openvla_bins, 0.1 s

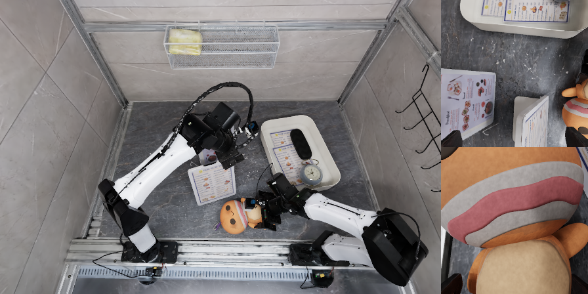R 138 258 876, -57 46 69, 0 -83 56, 92. L 41 5 760, 41 18 89, 38 86 -35, 91. Camera 932, -2 -52 -85

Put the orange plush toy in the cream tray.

128 128 128 128 128 128 249 128 128 128 128 128 128 250
